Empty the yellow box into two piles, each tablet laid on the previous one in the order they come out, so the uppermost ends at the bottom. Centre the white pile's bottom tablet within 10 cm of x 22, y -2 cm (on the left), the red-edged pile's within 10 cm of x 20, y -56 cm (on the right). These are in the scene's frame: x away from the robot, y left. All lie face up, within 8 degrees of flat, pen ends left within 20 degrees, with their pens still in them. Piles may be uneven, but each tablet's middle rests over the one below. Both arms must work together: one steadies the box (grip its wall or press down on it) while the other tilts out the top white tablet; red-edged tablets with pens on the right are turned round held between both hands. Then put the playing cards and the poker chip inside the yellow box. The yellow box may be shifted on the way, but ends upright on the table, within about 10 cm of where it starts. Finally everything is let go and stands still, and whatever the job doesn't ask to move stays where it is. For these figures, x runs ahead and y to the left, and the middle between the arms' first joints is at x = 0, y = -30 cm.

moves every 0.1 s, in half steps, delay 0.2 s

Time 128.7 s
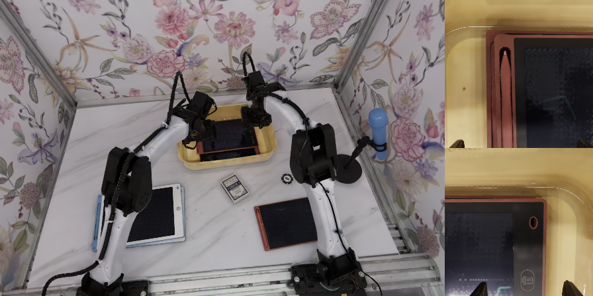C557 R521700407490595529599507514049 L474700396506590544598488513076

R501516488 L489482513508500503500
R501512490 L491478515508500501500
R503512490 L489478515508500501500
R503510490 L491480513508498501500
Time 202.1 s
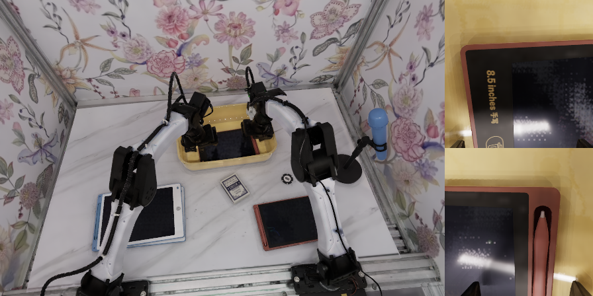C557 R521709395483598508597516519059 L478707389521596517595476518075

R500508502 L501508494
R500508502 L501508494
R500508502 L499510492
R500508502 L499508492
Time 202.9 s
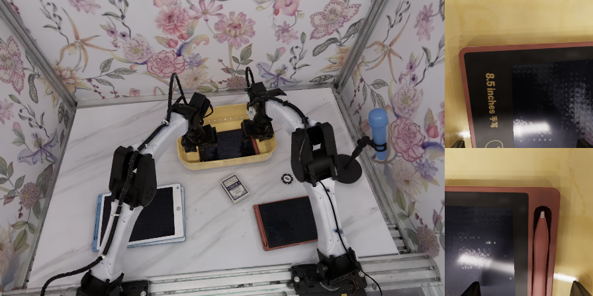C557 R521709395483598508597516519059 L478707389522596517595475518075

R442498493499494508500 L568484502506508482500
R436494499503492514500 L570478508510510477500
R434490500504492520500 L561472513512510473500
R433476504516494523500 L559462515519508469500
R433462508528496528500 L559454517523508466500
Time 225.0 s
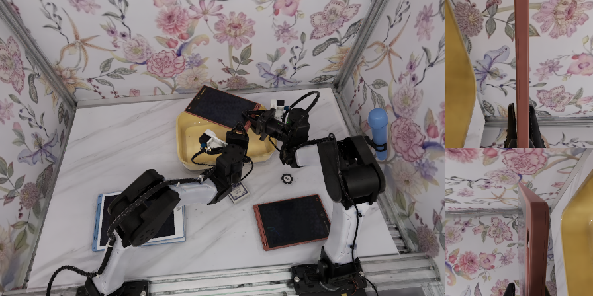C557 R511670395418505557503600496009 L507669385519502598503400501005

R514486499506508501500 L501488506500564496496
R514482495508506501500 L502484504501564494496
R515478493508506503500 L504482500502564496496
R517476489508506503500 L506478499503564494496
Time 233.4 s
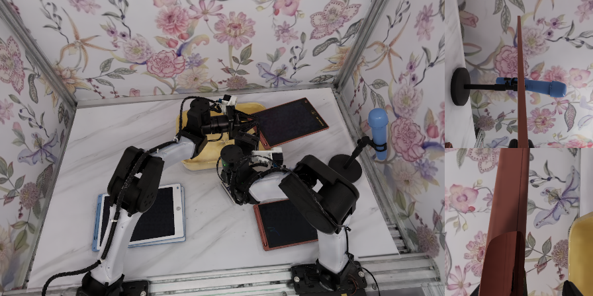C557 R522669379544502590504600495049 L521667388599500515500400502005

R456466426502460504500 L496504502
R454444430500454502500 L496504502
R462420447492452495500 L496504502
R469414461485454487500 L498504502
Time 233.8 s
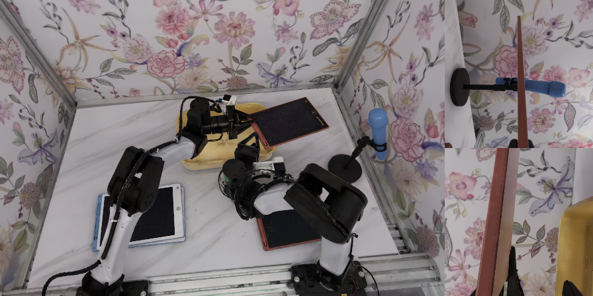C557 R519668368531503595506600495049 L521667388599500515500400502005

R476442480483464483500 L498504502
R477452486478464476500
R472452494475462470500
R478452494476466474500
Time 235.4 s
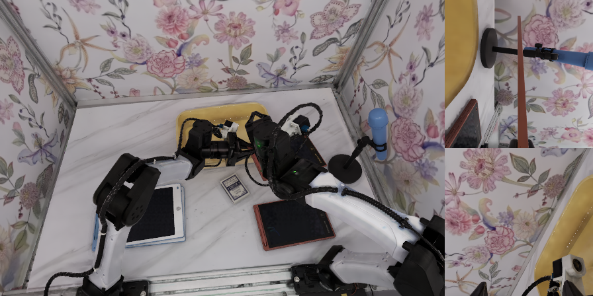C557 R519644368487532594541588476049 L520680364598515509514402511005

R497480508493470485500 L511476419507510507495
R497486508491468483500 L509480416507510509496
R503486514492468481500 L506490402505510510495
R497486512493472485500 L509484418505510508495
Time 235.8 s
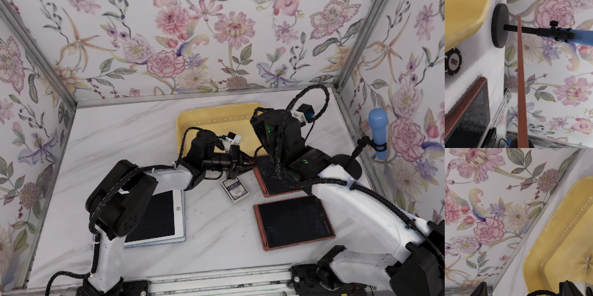C557 R523643371481539590550583475049 L521682353598521505520403511005

R493496511491470485500 L511486417505512508495
R495500514489468483500 L507488416505510508495
R504498520490468481500 L504494404503510510495
R499492514493472485500 L505490420503510508495
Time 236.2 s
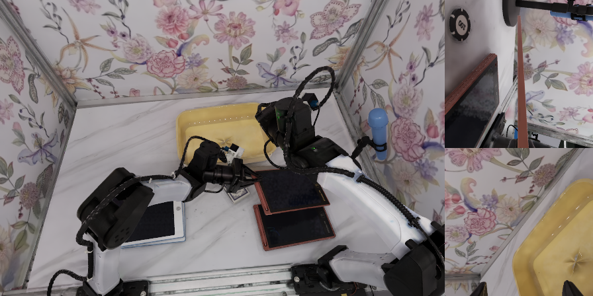C557 R525643373476545586557578475049 L523683342597526501526404511005

R497494514493468483500 L506508432503510506496
R499498516492466481500 L505528444506508504495
R504496522492466479500 L501544444503506506495
R510500529490462473500 L504524458506506503495
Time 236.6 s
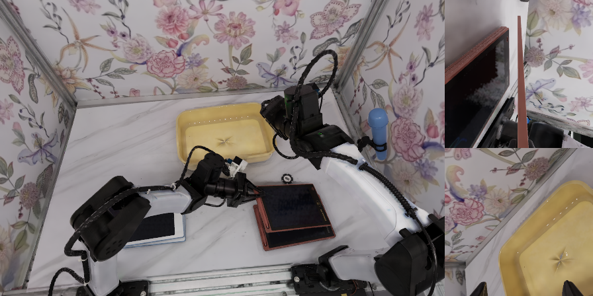C557 R528644378472553580567571477049 L523688330595532497532406511005

R511504531488456471500 L509508471506506499495
R517506536487454467500 L504506480504506500495
R519510534485452465500 L501504484
R518512530485450463500 L503504484
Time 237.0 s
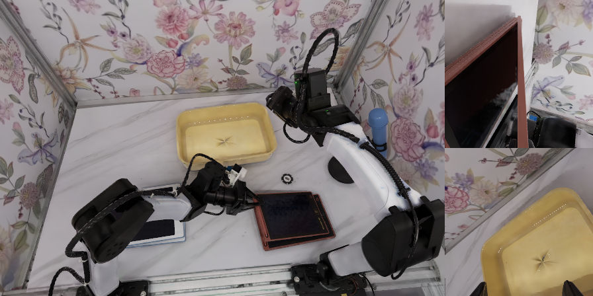C557 R534645386470563572578559482049 L523690327595532497532406509005

R518514528483450460500 L503504484
R516516523485454463500 L501504486
R514516519487458467500 L501502488
R511518509486464471500 L499502492
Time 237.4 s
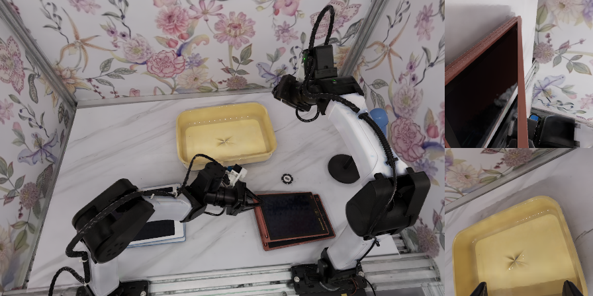C557 R539646394471573561590542493049 L524691326595532496533406507005

R504510500490472481500 L499502492
R502508498493476485500 L499502494
R504506500495480488500 L499502494
R505504506497482490500 L499502494
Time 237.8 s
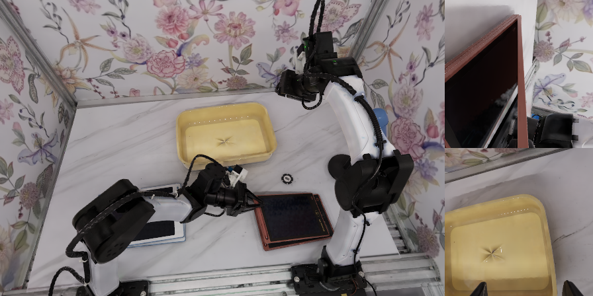C557 R542648397473580553595530503049 L524691326595532496532406507005

R505504510497484490500 L498502496
R505506510495484490500 L498502496
R505504510497484488500 L498502496
R505504508497486490500 L498502496
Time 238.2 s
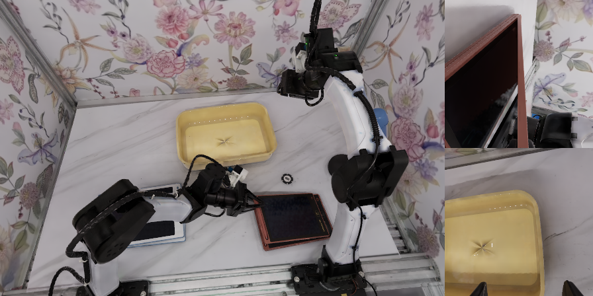C557 R544648399474583550597525508049 L524691326595532496532406507005

R504506502497490494500
R500502500498494496500
hold
hold
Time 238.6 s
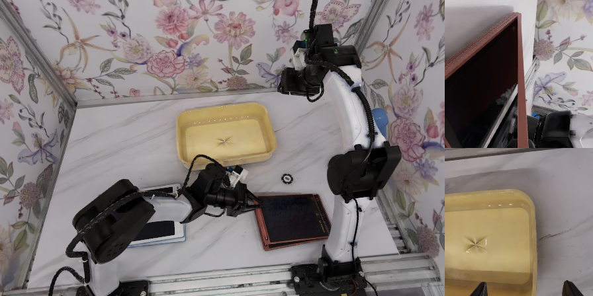C557 R544649400475584548597521512049 L524691326595532495532406507005

R496498502
R496498504
R496498504
R496498504
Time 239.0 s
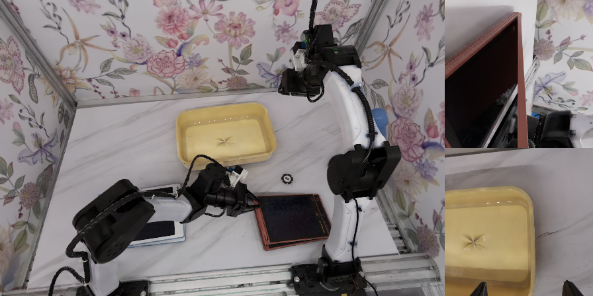C557 R545649399476585547597521513049 L524691326595532495532406507005

hold
hold
hold
hold
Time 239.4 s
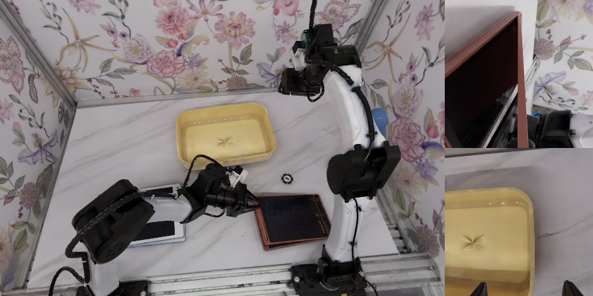C557 R545649400476585548597520513049 L524691325595532495533406507005

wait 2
R498498500500500500514 L500504504500494504540
R500498500500500502514 L501506506501490506540
R500500500500500502508 L501504508503484508540
L506490519507482507540
L512486527511478511540
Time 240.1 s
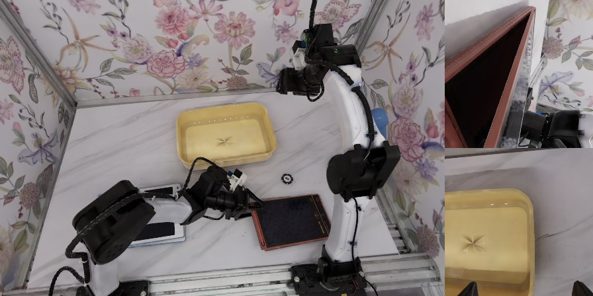C557 R545649400476584548597520513063 L523694323593537494538408510046

L517490532511476517525
L525494532512476523508
L531494537514478525500
L523490536513480533500
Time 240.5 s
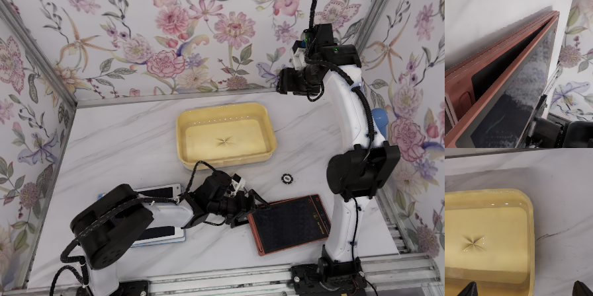C557 R544649400476584548597520513063 L523699321587550500549414514092

L509492535513482539500
L501494532512484545500
L498496528512486545500
L476494520509490541500
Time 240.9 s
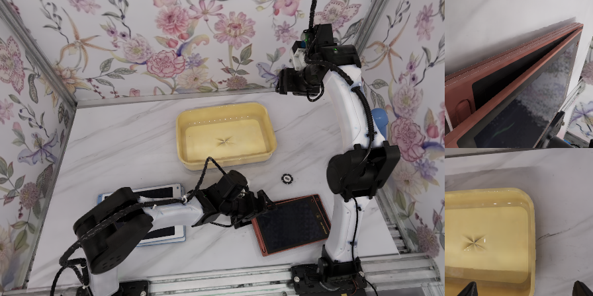C557 R544649400475585547597521514063 L526700322575566505564425516092

L451498512505494537500
R502494504502502498500 L444476515503492534500
R503494506504504498500 L456436520505492531500
R507516487498512496500 L474428540514484525500
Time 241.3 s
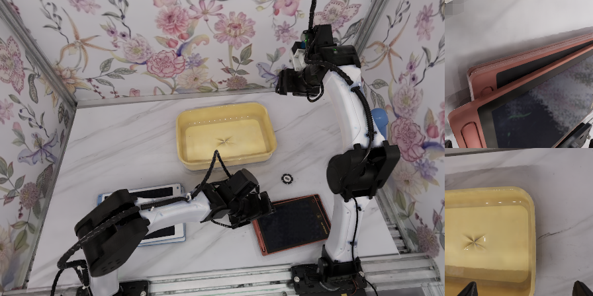C557 R544649400475585547597521514063 L521701319559581504579441517092

R511540467493520491500 L479444552518476524500
R516544453491522489500 L474478550518472524500
R514524451497524488500 L470498548516470527500
R510512453501524488500 L476500546514470527500
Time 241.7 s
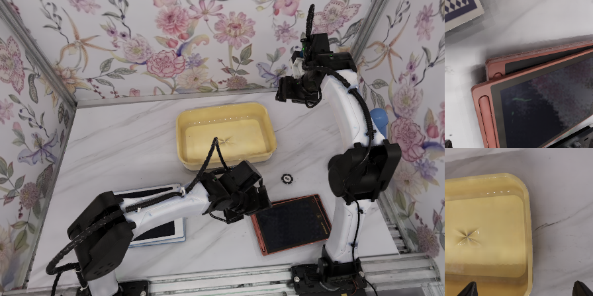C557 R546660395480590539598519506063 L518692323549587510584450520092

R510516449499524488500 L482496549516472527500
R511526447495526490500 L482500551514470529500
R513534445491528489500 L476508548513470533500
R512536449491526489500 L474508546511470533500
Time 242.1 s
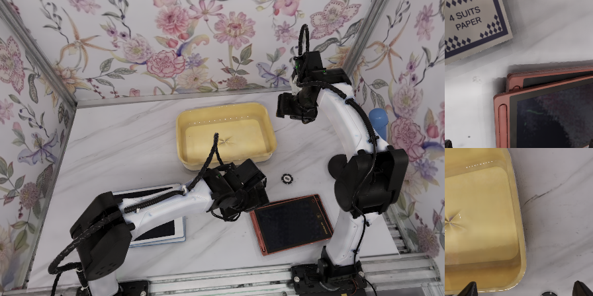C557 R546666387486592536599516498063 L515691326538591518587458525092

R513536447491526489500 L470504546511472533500
R513538445491526491500 L468502545511472535500
R513534445491526491500 L468502545511472535500
R513536445491526491500 L468502543511472537500
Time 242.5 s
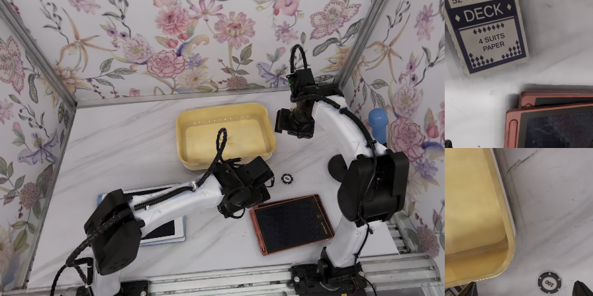C557 R547676377493596528598511486063 L513691329523595523590470533092

R513538445491528491500 L464502541511472539500
R512536449491526491500 L465502539511474537500
R510540449491526493500 L466502543511476537500
R510542455491524493500 L468504543511476537500
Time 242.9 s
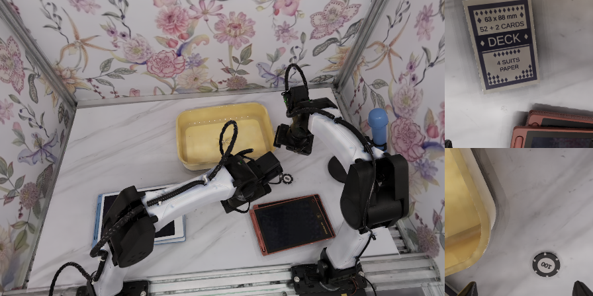C557 R548685367498598518596507475063 L510689333506596527590483541092

R510540455493522493500 L472504546511478533500
R508520473497516494500 L471508534510482527500
R510514483501512492500 L472520528508486523500
R509512489503508492500 L478526526506488519500
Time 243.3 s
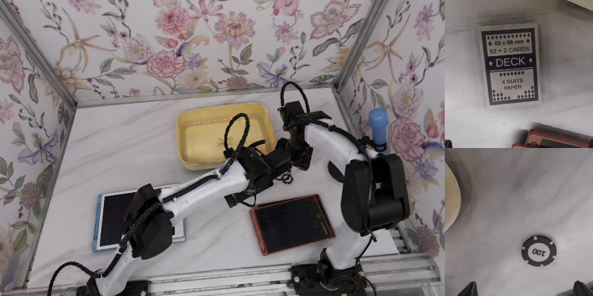C557 R549696358501600509593502464063 L509689338491595529587493548092

R509518485501506492500 L487530531509490513500
R510516483499504492500 L491532531509490511500
R509510489501504492500 L491528531509492509500
R507508491501502492500 L493526532509492509500
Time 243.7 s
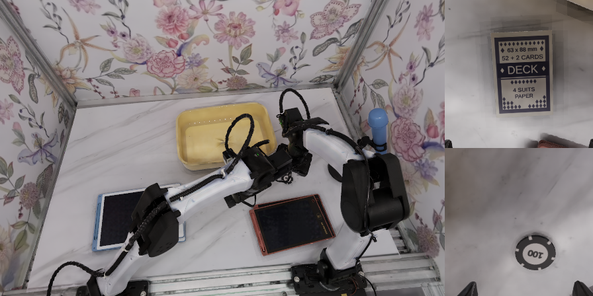C557 R549700357501600508592502461063 L508691338486595528586498550092

R507510491499502492500 L495526532509492509500
R509510489499502492500 L497526530509492509500
R509506491499502492500 L497520530509492507500
R509504491499502492500 L494514528509494507500
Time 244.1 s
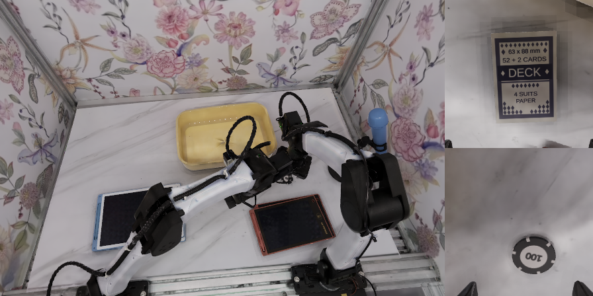C557 R549702356501600508592502460063 L508694338484595528586500551092

R509498493499502492500 L492510527510494505500
R509498493499500492500 L492508525510494505500
R509498491497500492500 L494508526510494505500
R509498491497500492500 L494508526510494505500
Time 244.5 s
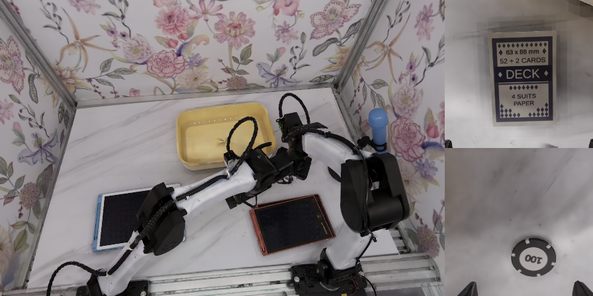C557 R549702356501600509592503460063 L508694338484595528586500551092

R507498491497500492500 L494508524508494505500
R507498493497500494500 L494508520506496504500
R504498494 L495504514
R504498498 L497498508
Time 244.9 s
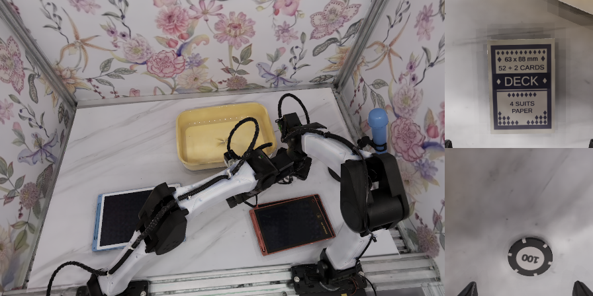C557 R549702355504600508592500460063 L508696341481593530585500552092

L500496504
hold
R498498504
R498498504 L498502496
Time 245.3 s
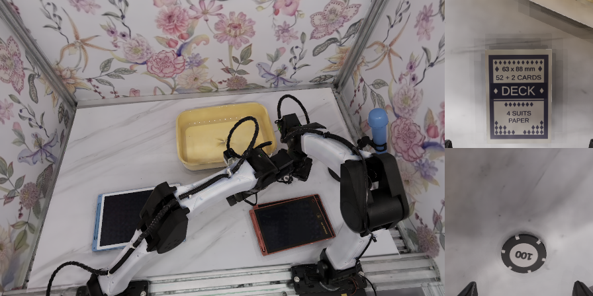C557 R550702355505600507592498460063 L508695342481593532585499553092

R498498504 L498504496
R498498504 L498502496
R498498504 L498502498
R498498504
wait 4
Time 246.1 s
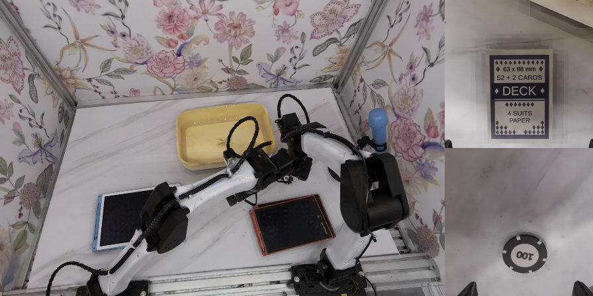C557 R550702355505600507592498460063 L507695342480593531585500553092

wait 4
R498516504502502502500 L501520512508500495500
R497532508504502502500 L504536524519500492500
R497532506 L504530524519500492500
R500542498 L511504533523500488500
R503540494 L517482538525500486500
R503540494 L507486533523500492500
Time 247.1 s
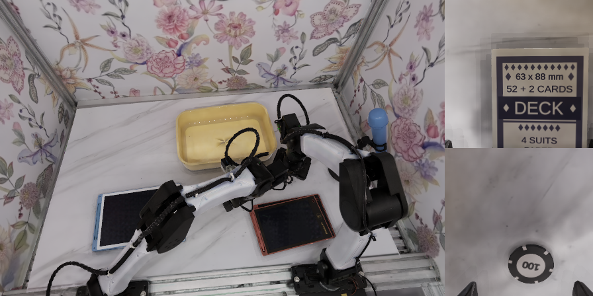C557 R550704357504599510591500459063 L505706342477592532584502554092

R503532494 L504478524519500494500
R503530492 L504476522517500493500
R505528490 L502478518514500495500
R505530486 L499482516512500497500
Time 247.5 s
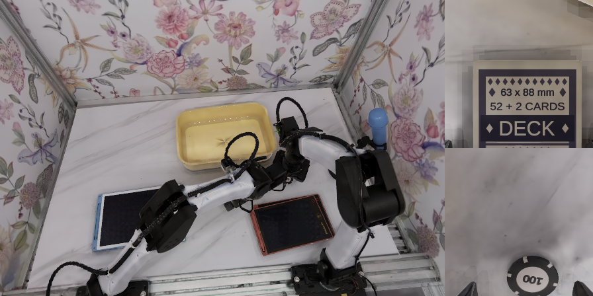C557 R549707357504599510591500459063 L505709344478591536584499554092

R505530486494500499500 L499484516512502497500
R507530487492500499500 L499486514512500497500
R507528487492500499500 L497492512510500499500
R507526487494500499500 L499492510508500497500
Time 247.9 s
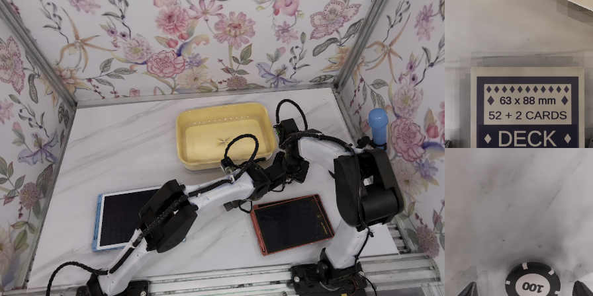C557 R550710357504599510591500459063 L504710345476589539584499554092

R505520486 L501492508506500497500
R505518486 L503492506506500495500
R507516487 L503492506504500494500
R507516487 L503492506504500494500
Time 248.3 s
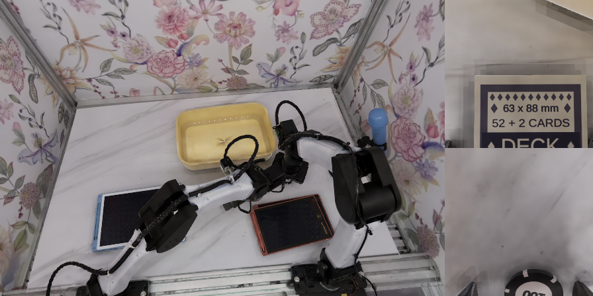C557 R549711357504599510591500459063 L503710345475588540584499554092

R507516487 L504492504504500494500
R505514486 L504492504504500494500
R503510490 L506494504503500494500
R503510490 L506494504
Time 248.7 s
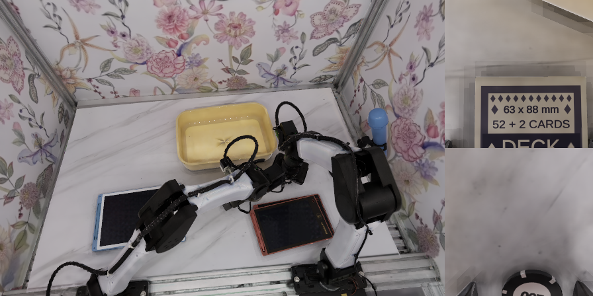C557 R550712357505599509591500459063 L503710346476588541584499554092

R503510488 L506494504
R501510490 L506494504
R501510490 L504494504
R503510490 L504494504
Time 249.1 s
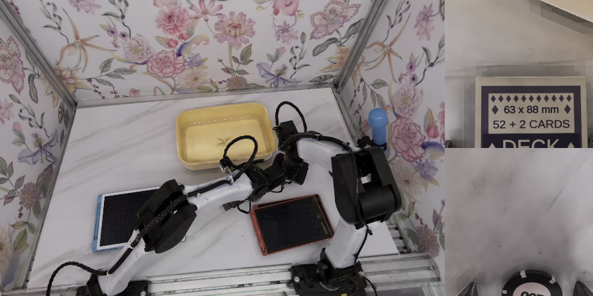C557 R550712357505599509591500459063 L503710346476588541584498553092

R503510490 L504496500
R503506490496500500467 L504496498500500498460
R503502490496500500467 L502496498500500500460
R503502490496500502482 L502496496500500500476
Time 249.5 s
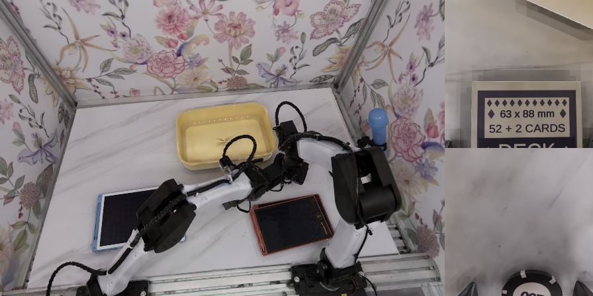C557 R550712357505599509591499459048 L504709347478588542584496554075

R503502490496500500492 L500496496500500502490
R501502490496500500492 L500496496500500502490
R501502490496500500492 L500496496500500502490
R503456490 L500456498
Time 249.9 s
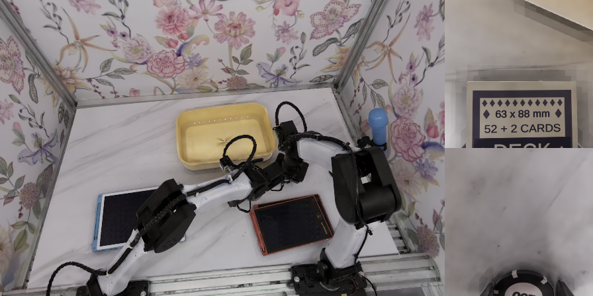C557 R550712357505599509591499459039 L504709347478588542584496553061

R505408490 L500416498
R500362496 L502378500
R498330504 L498358500
R482340521506492501490 L479360510502506502490
R471366530504484498490 L460370521499510506490
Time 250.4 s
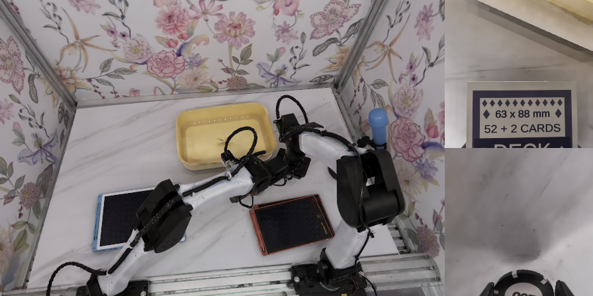C557 R549697358504599509591500459039 L507697348480588542584494553061

R460416541502480496490 L444406539497514508490
R452460546501474492490 L439434557497518508490
R452490550499474490490 L441456561497522508490
R469498535501480492490 L462468543499520506490
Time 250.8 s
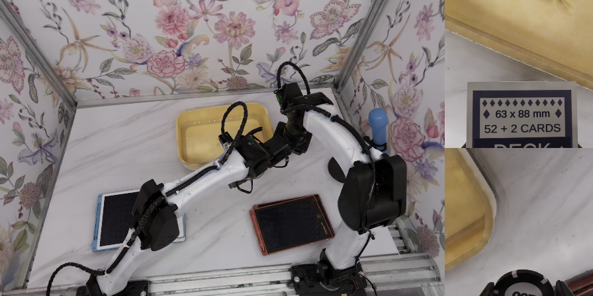C557 R543679367502599516594504465039 L502682354482588543586493551061

R468490547506480495490 L470476544502522504490
R465486555512480495490 L474482550502526502490
R451486576516476495490 L469484562504528500490
R461492559512480495490 L473482556504522498490
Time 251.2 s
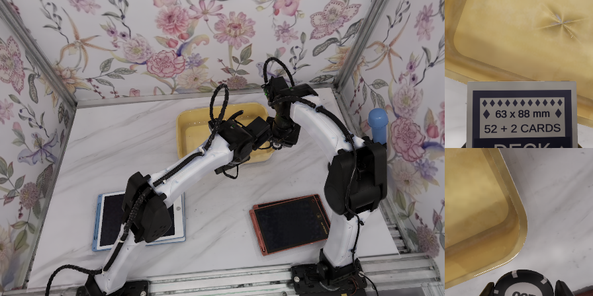C557 R538680374502599516596502473039 L495681360482589542590497544061

R459496561514478495490 L473480560506520499490
R458494567514478497490 L477480562508524497490
R449494582518476498490 L476482568506528497490
R458494565516480497490 L479482556506522497490
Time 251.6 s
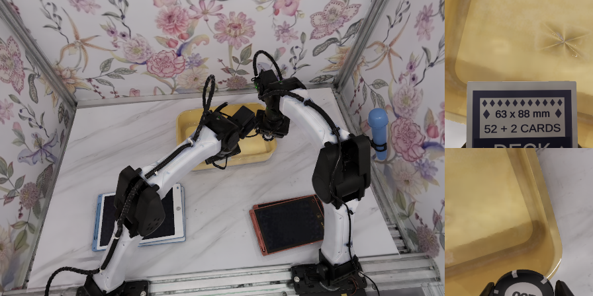C557 R531681383501598520598502483039 L489681369485590542593498536061

R459510557512480497490 L477484562508522497490
R459518559512478497490 L480488565508524497490
R449526574516476499490 L480494573508526497490
R461522557512480499490 L483494559508520499490
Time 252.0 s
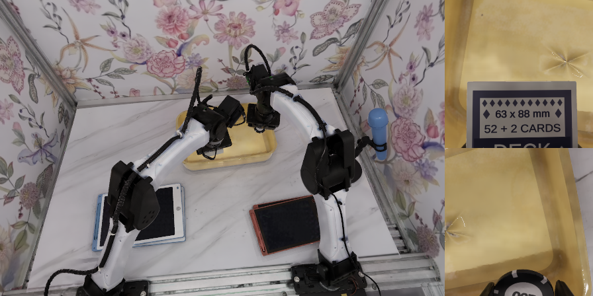C557 R525683393499597525600503491039 L484681377490590542596497528061

R471538538508486501490 L485510561508520499490
R478550526506490501490 L491528561508522499490
R478566524506490503490 L490544565506522499490
R480560518504492502490 L491548555504518498490
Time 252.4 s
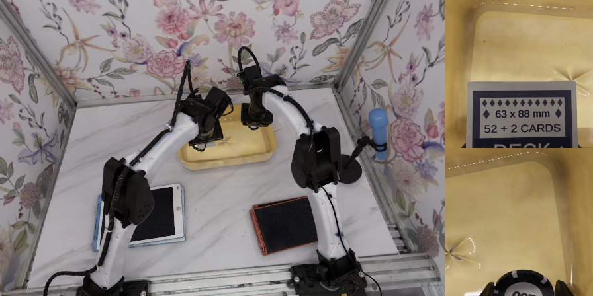C557 R522689399498596527600502497039 L479681384494589544598496521061

R481572516502492502490 L497568540502512500490
R483574515504494504490 L506580527502510500490
R483576515504494504490 L512586521504508500490
R485568513502494504490 L514572523506508499490
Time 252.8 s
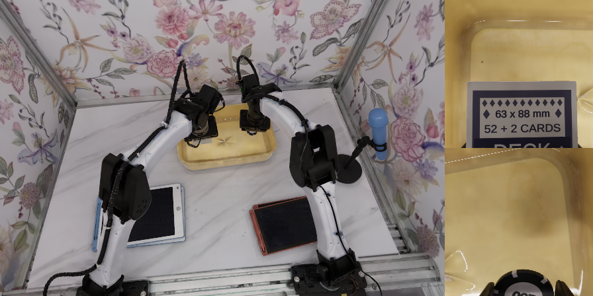C557 R521699399499597526600502499039 L475686389497590544599496516061

R483540517506494504490 L514562525508506499490
R485516515506494503490 L514554525508504497490
R487502513506496503490 L512552523508504499490
R487500511506496503490 L510552521506502499490
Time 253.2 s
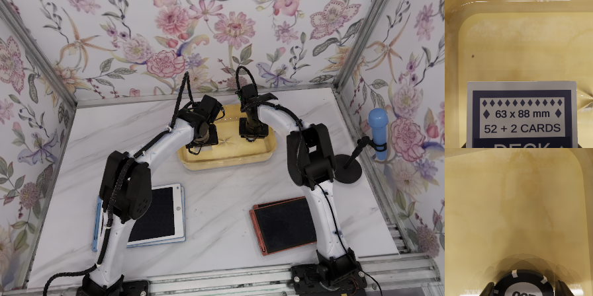C557 R521709399498597524600502499039 L476696388497590544599496514061

R489500509504496502490 L508548519
R489500509504496502490 L509542517
R490500505 L509540517
R492500503 L507538517
